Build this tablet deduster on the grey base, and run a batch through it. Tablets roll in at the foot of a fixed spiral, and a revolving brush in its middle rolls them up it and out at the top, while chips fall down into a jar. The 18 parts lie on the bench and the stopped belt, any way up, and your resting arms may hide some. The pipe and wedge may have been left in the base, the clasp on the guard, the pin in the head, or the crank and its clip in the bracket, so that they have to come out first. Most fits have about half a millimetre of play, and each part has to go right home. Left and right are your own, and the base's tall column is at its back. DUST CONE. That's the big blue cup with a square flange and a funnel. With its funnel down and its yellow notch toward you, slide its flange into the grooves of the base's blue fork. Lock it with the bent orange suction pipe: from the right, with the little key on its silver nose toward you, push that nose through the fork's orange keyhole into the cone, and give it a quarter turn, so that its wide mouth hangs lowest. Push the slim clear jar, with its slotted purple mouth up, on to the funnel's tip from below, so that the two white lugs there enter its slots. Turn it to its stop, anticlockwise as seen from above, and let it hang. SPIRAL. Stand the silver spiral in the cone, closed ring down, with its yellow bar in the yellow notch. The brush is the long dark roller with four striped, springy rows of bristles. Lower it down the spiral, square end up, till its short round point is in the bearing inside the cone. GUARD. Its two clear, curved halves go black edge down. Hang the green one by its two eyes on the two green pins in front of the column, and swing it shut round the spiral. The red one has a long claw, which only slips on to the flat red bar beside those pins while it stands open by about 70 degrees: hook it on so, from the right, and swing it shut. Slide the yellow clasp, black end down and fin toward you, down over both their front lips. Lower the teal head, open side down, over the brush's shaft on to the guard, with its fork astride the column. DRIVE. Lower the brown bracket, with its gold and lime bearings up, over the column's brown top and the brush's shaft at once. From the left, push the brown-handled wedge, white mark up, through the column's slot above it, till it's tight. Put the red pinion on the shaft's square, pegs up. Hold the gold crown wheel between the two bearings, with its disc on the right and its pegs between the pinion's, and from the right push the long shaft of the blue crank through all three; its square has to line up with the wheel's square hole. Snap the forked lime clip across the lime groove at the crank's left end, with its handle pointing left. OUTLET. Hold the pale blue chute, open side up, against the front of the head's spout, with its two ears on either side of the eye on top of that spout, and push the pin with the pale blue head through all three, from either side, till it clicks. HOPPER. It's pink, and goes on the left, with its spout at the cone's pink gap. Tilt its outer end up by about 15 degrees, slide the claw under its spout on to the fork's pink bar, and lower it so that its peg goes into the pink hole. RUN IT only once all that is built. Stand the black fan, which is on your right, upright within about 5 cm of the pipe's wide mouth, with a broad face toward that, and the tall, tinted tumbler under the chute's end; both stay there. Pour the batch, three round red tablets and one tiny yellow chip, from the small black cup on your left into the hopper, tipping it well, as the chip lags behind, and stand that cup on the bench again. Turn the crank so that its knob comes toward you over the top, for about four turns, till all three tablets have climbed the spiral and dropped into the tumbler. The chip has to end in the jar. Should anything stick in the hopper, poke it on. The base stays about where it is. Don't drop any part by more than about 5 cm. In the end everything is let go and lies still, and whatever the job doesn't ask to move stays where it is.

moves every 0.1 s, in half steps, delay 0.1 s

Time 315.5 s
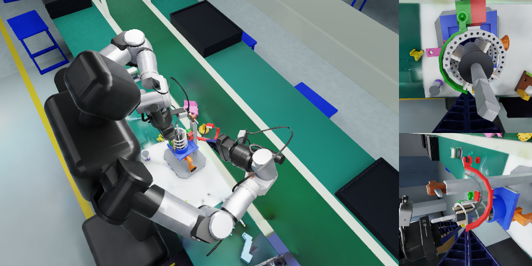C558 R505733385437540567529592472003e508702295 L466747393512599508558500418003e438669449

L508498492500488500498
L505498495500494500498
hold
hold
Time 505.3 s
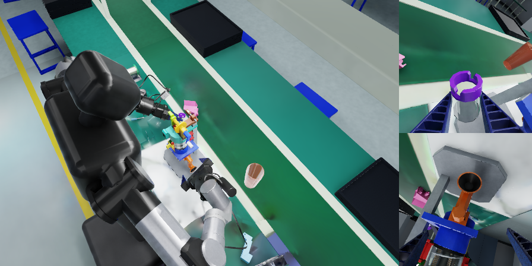C558 R489770370472569567430534437102e499691265 L475778436593534489509450414037e362707452

L474534443522520484490
L474534443524520485490
L474534443524520483490
L474534443524520483490
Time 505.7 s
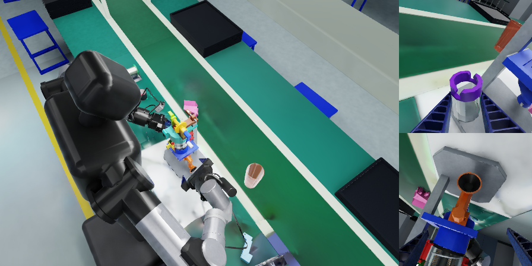C558 R489770370472569567430534437102e499690265 L471784426595526481492463407037e364711449

L471534445524520485490
L473532445524520485490
L474534443524520483490
L476534443524520483490e508538463
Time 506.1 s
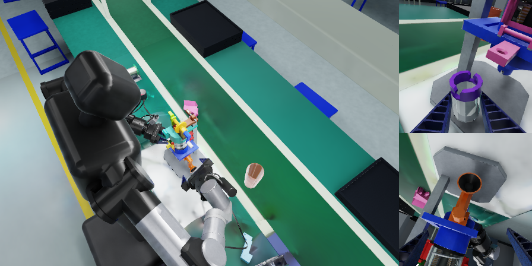C558 R489770370473569567430534437102e499690265 L465791411594517469471485405037e367719443

L476534443524520485490e511534461
L500526453519514488490
L522518456512510492490
L522506472507506495490
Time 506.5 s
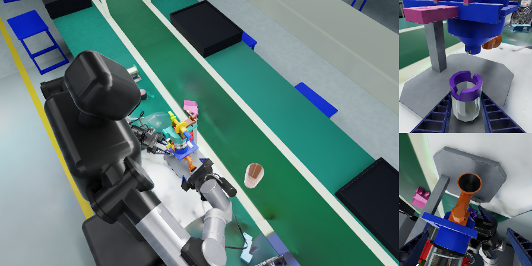C558 R489770370473569567430534437102e499690265 L465795402592514462462498407037e369724438

L522504484
L527502488
L532496486
L524496491
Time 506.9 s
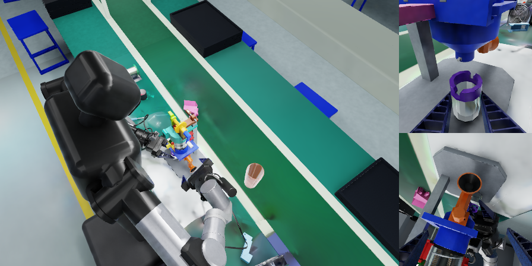C558 R489770370473569567430534437102e499690265 L470796399591515461461500408037e373726436

L522496493
L517496496
L515496497
L511498498
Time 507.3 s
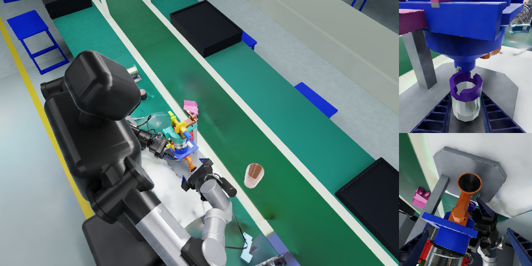C558 R489770370473569567430534437102e499690265 L473796397591515461461500408037e375727435

L511498496
L513498497
L513498499
L508498502
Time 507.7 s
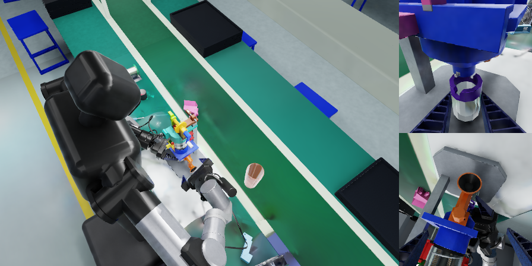C558 R489770370473569567430534437102e499690265 L476795396591514461461500408037e376728435

hold
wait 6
L504500499
L509500496500498500490
L509502496
